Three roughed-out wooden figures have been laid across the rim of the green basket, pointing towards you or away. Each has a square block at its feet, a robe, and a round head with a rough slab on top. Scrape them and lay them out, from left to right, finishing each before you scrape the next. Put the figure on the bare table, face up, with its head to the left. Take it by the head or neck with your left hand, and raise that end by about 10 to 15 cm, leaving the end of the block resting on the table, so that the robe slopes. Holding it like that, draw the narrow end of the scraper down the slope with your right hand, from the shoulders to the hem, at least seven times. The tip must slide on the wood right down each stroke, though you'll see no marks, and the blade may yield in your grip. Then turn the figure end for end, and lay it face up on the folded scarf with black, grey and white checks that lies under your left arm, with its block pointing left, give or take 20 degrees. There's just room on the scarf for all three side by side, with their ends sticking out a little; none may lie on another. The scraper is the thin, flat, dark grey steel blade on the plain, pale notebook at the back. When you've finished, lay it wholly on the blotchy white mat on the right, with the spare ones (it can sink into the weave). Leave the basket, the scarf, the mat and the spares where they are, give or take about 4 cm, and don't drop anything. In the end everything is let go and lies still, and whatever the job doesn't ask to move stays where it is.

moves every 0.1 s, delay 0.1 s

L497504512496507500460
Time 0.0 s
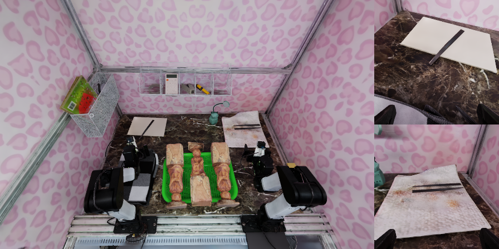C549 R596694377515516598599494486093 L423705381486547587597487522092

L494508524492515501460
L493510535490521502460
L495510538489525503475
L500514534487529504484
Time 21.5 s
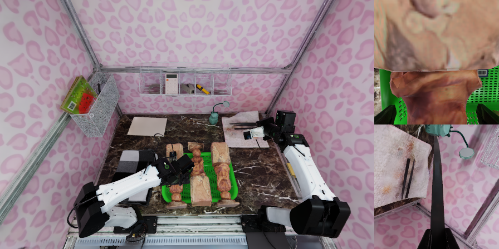C549 R589654384490557582468421551015 L484692327504595532600493506092

hold
hold
hold
hold
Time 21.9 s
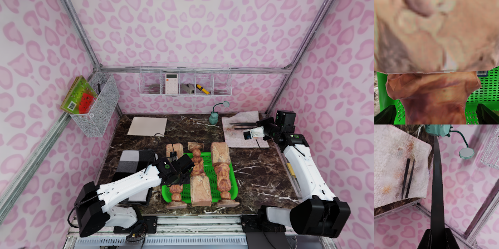C549 R589654384490557582468421551015 L484693327505595531600493506092

L499500500500500500460
L499500500500500500460
L500500500500500500460
L500500500500500500460
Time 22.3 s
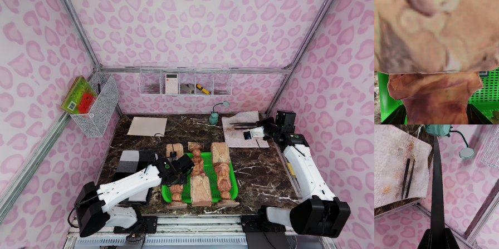C549 R589654384490557582468421551015 L484693327504595531600494506069

L500500500500500500460
L500500500500500500460
L500480500
L500459500
L489445508500505500490
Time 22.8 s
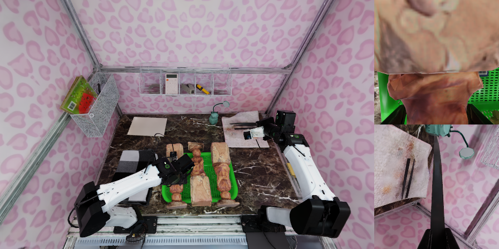C549 R589654384490557582468421551015 L484692327503596529600495506069

L477436517502509499490
L469444531506514498490
L468453536508518498490
L472461536508522497490
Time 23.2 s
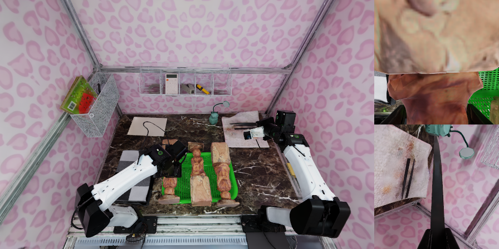C549 R589654384490557582468421551015 L474682332502598519600498501069

L479465539509525496490
L485468545511528495490
L492471545512526495490
L495476549512528495490
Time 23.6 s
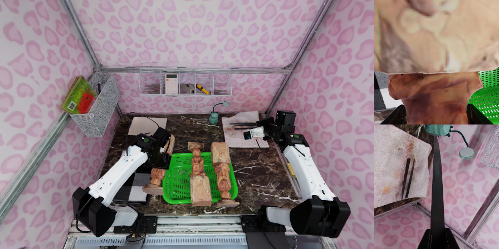C549 R589654384490557582468421551015 L463679340505599513599498483069

L497477552513529494490
L500476547514525494490
L501478550515526493490
L503478554515528492490
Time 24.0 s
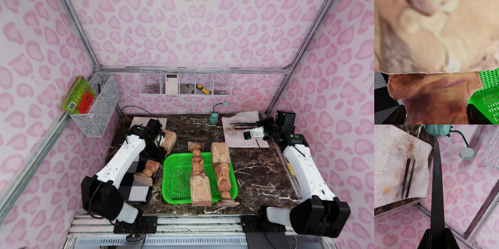C549 R589654384490557582468421552015 L458681348507599509594496465069

L507477547515523492490
L507480550515524492490
L508481549515526492490
L507483555514529491490
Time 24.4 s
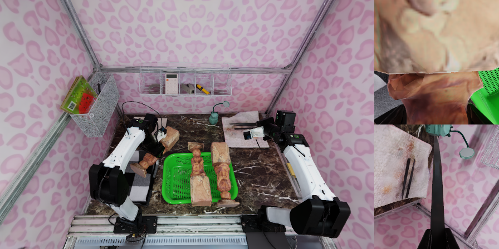C549 R589654384490557581468421552015 L456684358511599506584494447069

L506486558514530491490
L507488556513531491490
L509488552513532491490
L510489548512533490490
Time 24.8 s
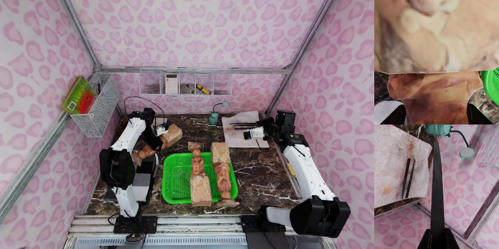C549 R589654384490557581468421552015 L453690374514599502566492425069

L511489544511532490490
L511490541510532489490
L511492538509532489490
L512494533508532488490
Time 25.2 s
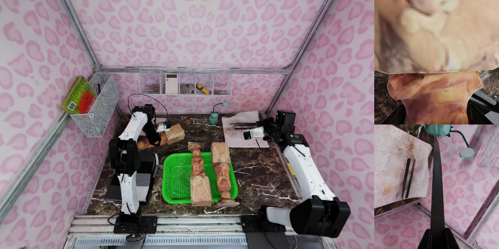C549 R589655384490557581468421552015 L451696386515599499544492411069

L512495527507531488490
L514498519505531487490
L515500514504531486490
L516503507504527486490
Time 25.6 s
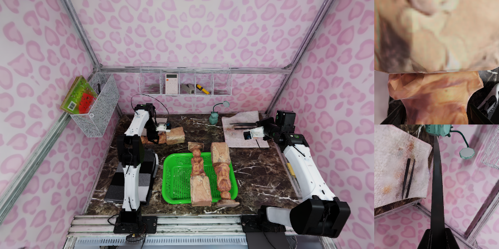C549 R589655384490557581468421552015 L449705395516599494517492402069

L516502501503522486490
L517499498503518486490
L518494499503513486490
L518495500503508487490
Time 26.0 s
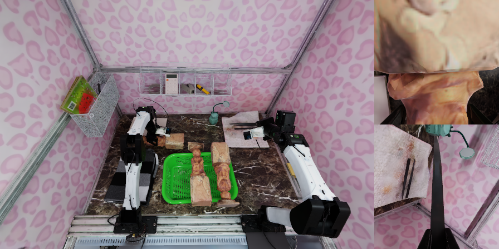C549 R589655384490557581468421552015 L448712396518598490495491401069

L518497498501504488490
L518499496500502490490
L516498496499502492490
L515498496499502494490
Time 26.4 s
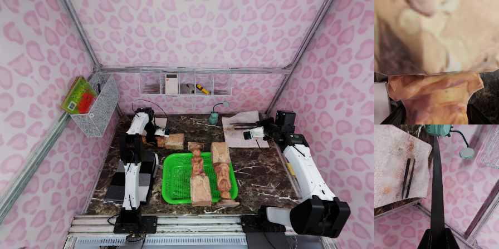C549 R589655384490557581468421552015 L449715397523597491491493401069

L515499496499501495490
L515502496499501495490
L515503496498501495490
L515502495498501496490
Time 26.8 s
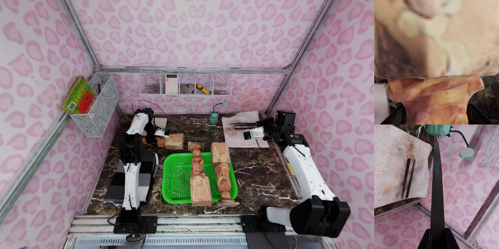C549 R589655384490557581468421552015 L448716397524597492491494401069

L515502496498501496490
L515502496498501496490
L514502496498501496490
L515502496498501496490
L514502496498501496490
L514502496498501496490
L514502496498501496490
L514502496498501496490
L513502496498501496490
L513502496498501496490
L514502496498501496490
L514502496498501496490
L514502496498501496490
L513502496498501496490
L514502496498501496522
L514502496498501496522
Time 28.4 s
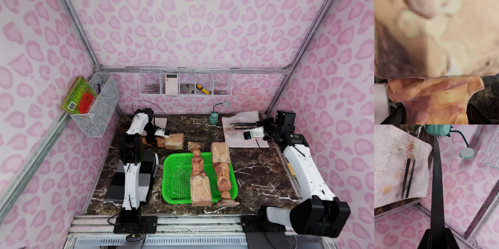C549 R589655384490557581468421552015 L449716397524597492491494401070

L513502496498501496520
L502499499
L491499501
L488500500
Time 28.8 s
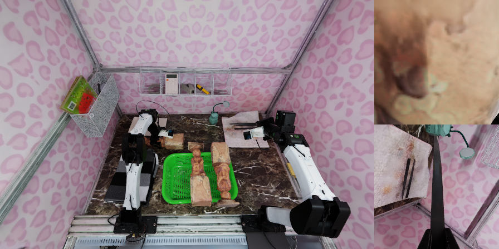C549 R589655384490557581468421552015 L456716396529595490487493401089

L482480502501497502500
L479461504503497502500
L476459505506490504500
L476467503507484506500
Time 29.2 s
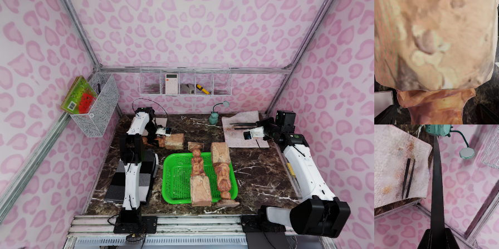C549 R589655384490557581468421552015 L451711398530595493491495401089

L477479498506478508500
L478477505510476511500
L477475513513474512500
L475475516514473513500
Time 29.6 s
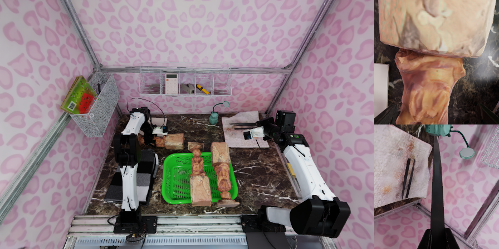C549 R589655384490557581468421552015 L446709394526597497511494401089

L473477516513472513500
L472478515512472514500
L471478514512472514500
L471477513511472515500
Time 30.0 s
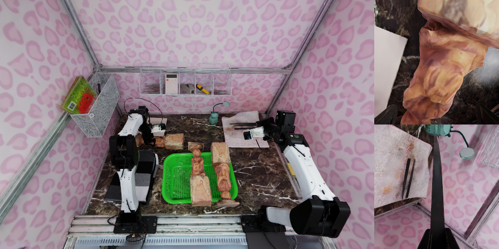C549 R589655384490557581468421552015 L440707396514599508539502408089

L477477511508456508500
L483478511506439502500
L488480509505427496500
L490480507504420493500
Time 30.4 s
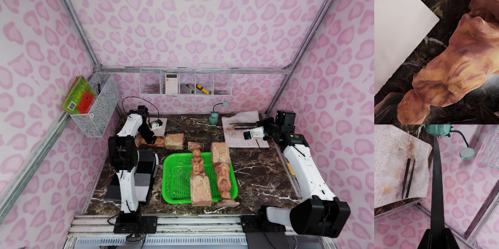C549 R589655384490557581468421552015 L437706397506599511571504430089

L492480507504417491500
L492480507504415491500
L492480507504414491500
L492481506504414490500
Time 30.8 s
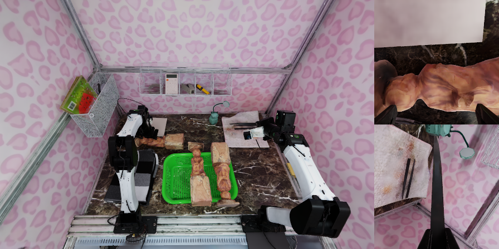C549 R589655384490557581468421552015 L437706397506599512599493511090

L492481506504414490500
L493481506504414490500
L492479507504414490500
L493479506504413490500
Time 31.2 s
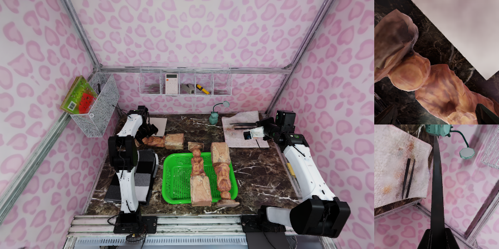C549 R589655384490557581468421552015 L437706397506599512567487573090

L484488505503437488500
L475496505503460487500
L475495504504479491500
L479499506505490493500
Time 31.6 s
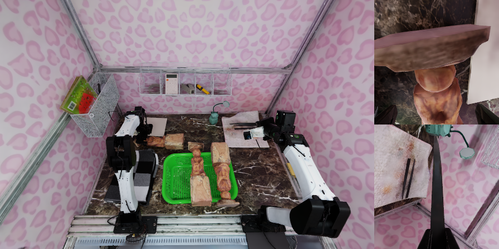C549 R589655384490557581468421552015 L433708397511599513512486598090

L489505507505497494500
L492509506504499494500
L493510506503501495500
L491512506503501498500
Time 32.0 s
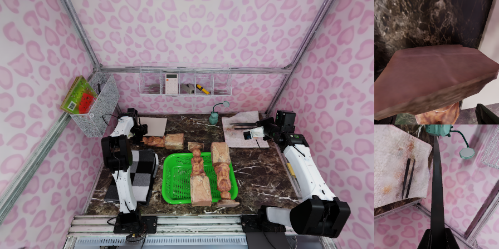C549 R589655384490557581468421552015 L428709398520597516503483599090

L495513505
L499512505502502502500
L499510506502502503500
L499510506502502503500
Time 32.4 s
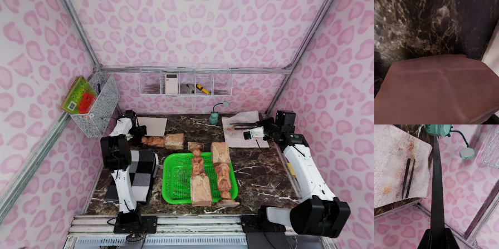C549 R589655384490557581468421552015 L428713399522596516502483599090

L499511505502502503500
L499509504502502503500
L499506503502502504500
L499503504502502504500
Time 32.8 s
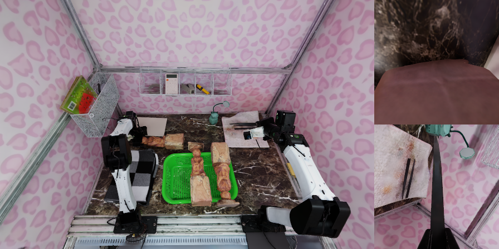C549 R589655384490557581468421552015 L428715399523596517502483598090

L498502503502502504500
L498501503501502504500
L498501503501502504500
L497501502501501504500
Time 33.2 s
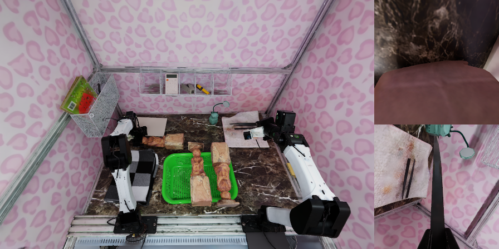C549 R589655384490557581468421552015 L428716399523596517502482598090

L497501502501501503500
L498501501
hold
hold
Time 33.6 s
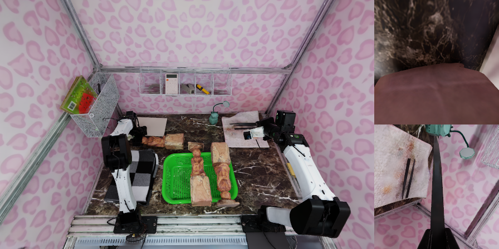C549 R589655384490557581468421552015 L427716400521596518503481598090

hold
hold
hold
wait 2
L500500500500500500460
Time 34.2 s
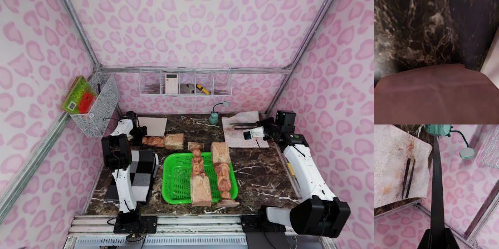C549 R589655384490557581468421552015 L427716400520596518503481598090

L500500500500500500460
L500499500500500500460
L499500499499500500460
L499500499499500500460
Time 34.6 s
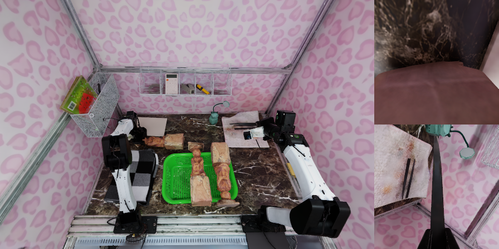C549 R589655384490557581468421552015 L427716400520596518504481598055

L499500499499500500460
R485499501501497499490 L500494499500500504490
R470499501501494498490 L501487499500500507490
R463498501501492498490 L501483499500499509490
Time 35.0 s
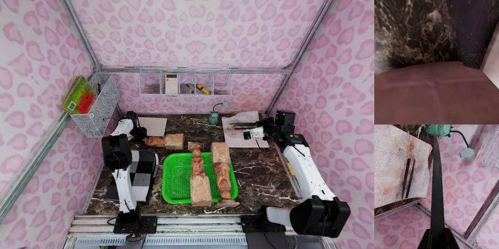C549 R588655384489557581467421551015 L427716400520596518504481598055

R460497502502491498490 L502478498500499511490
R462496503502492498490 L503472499502500512490
R458496504503492497490 L504467500503501512490
R471495504503495498490 L504467501504501509490
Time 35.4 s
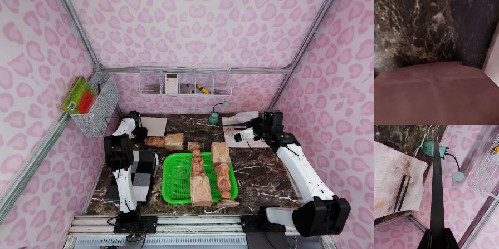C549 R571656384480558579458422546015 L427715399510598516504484599054

R471491505504495498490 L505464501504501509490
R469489506504495498490 L507462500504501509490
R460488507505492498490 L508458500504501510490
R469486506505494499490 L507461499504501508490
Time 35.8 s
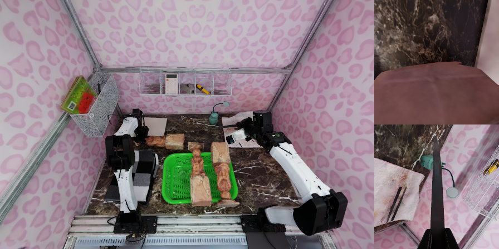C549 R562656384476559577453423543015 L428713400502599516506484599054

R470485506505495499490 L508460499504501507490
R467484506506494499490 L508458499505501508490
R457484507506492499490 L509454500506501509490
R468486506505494499490 L508457501506501508490
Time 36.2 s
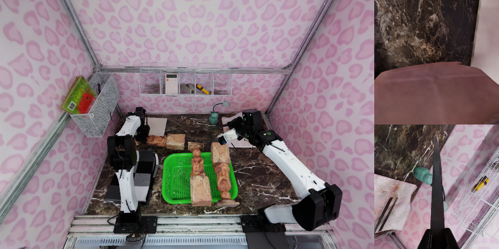C549 R549656384469558576447424537015 L429709399494599515507486599054

R469486506505494499490 L509456501506501508490
R467485506506493499490 L510456500506501508490
R457484506506491499490 L510454499506501509490
R467486505506493499490 L509458499506501507490
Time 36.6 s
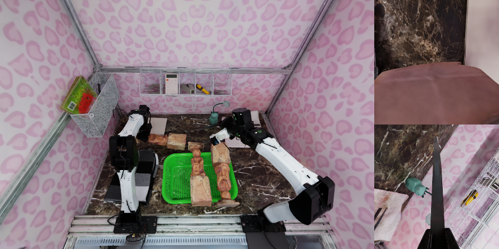C549 R539655385465557574444424533015 L431705400487598515509486599054

R467486506506493499490 L509458499506501507490
R465485505506492499490 L509457498506500508490
R455484506507490499490 L510454498506501510490
R466486505506492499490 L509458499506501508490
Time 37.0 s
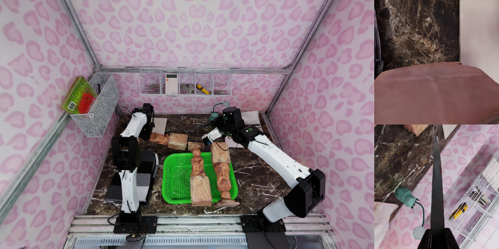C549 R528655385459557572441424526015 L433701400480597516511486598054

R467487505506492499490 L508461498506500507490
R465486505506492498490 L508463497506500506490
R455485505507490498490 L508463497506500507490
R464488502506491499490 L507465498506500506490
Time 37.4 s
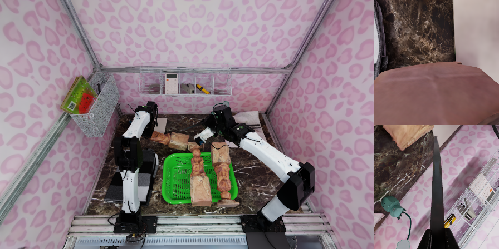C549 R516653386454555569438424519015 L435697400473595517512486598054

R467492503505492499490 L505469498505500504490
R467493505504493499490 L503473499505500502490
R461492506505492499490 L502475499505500501490
R464494503504492499490 L502475499505500501490
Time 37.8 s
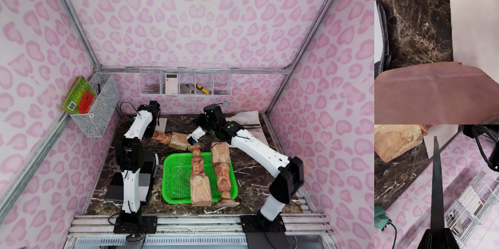C549 R504653388448554567436424511015 L436695399470594517513486598054

R472497502503494499490 L502475499505501501490
R478497504503495499490 L502476500505501501490
R480497503502496500490 L501479500505501500490
R482498502502496500490 L499482500504500500490
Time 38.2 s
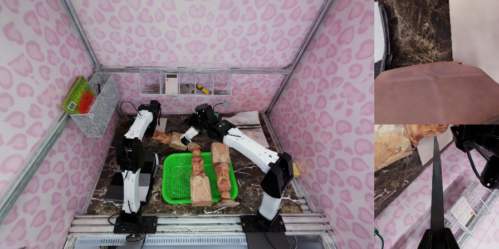C549 R497654389446554565435425508015 L437693399469593518514486598054

R484498501502496500490 L497486502504499500490
R485497501502497500490 L497492504503499500490
R485495501502497500490 L496497505503499500490
R485495501502497500490 L496499505503499500490
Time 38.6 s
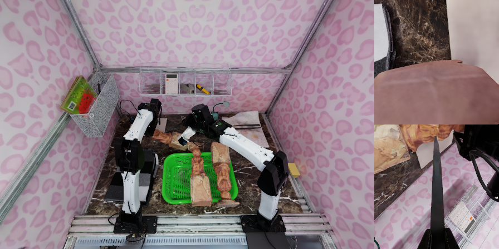C549 R493656389445554564434425507015 L439689398469593520515484598053

R486496501502497500490 L496499505
R490497500502497500490 L496500504
R493497500 L497500504
R494496500 L498501504
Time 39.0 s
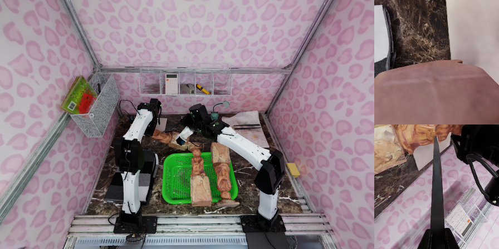C549 R491656390445554563434425506015 L438688398469593520515484598053

R494496500 L499501504
R494496499 L500502503
R495496499 L500502503
R496496499 L500502503
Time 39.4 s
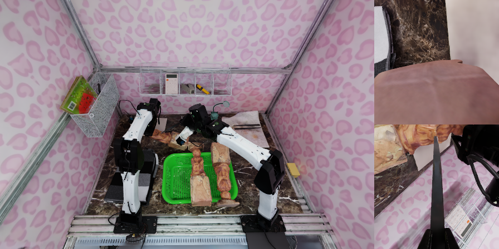C549 R490656389444554563434425505015 L438688398469593520515484597053

R497496500 L500502503
R498496501 L500502503
R499498501 L500502503
L500502503
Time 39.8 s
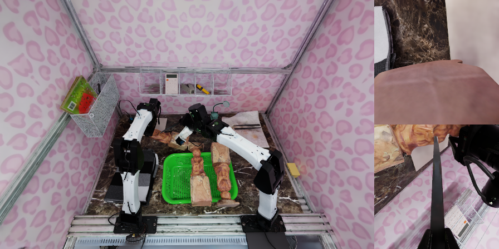C549 R490655389443553563434425504015 L438688398469593520515484597053

L500501503
L500501503
R495495504500500501490 L500501503
R491490508501499502490 L500501503
R483491510501499503490 L500501503
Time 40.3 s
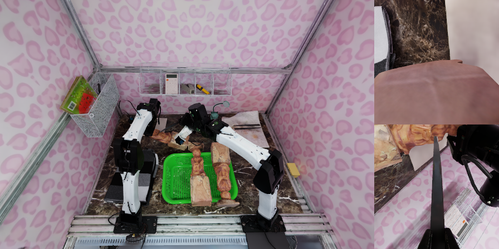C549 R488654390442552563435424503015 L438688398469593521515483597053

R480498509500498502490
R477513507498498499490 L501502499
R476525506496498497490 L501502499
R489527502495499496490 L501502499
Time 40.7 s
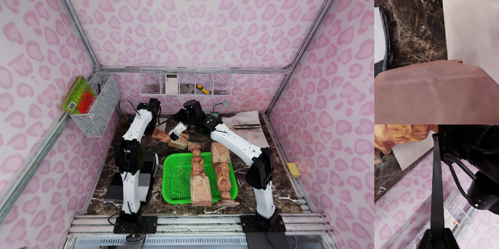C549 R480653395439548563437422499015 L437688399469592522515482597053

R503522499495501496490 L501502499
R521514497495503496490 L501502499
R531517496494504495490 L501502499
R540520493492505493490
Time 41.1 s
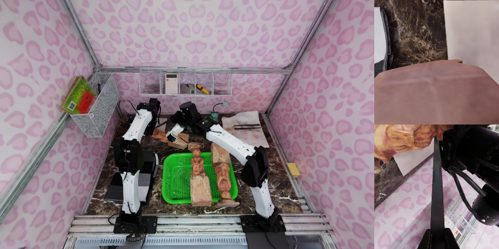C549 R478656395439549562437422499015 L437688399469592522515482597053

R546523493491506492490 L501502499
R545525493491506492490
R543527492491506492490
R538526492491505492490
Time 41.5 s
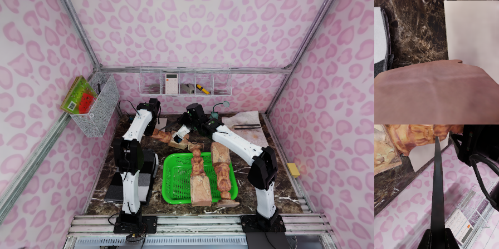C549 R488659395443553563435424505015 L437688399469592522514482597053

R535526492491504491490
R533508489494504494490
R533490484498503496490
R512477485501500499490
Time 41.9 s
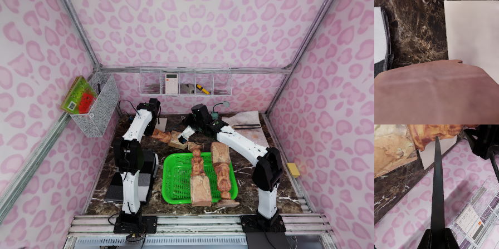C549 R495662394446557563434426510015 L437688399469592522514482597053

R489465491505498502490
R472468499506497504490
R462479501505495504490
R463500504502496501490
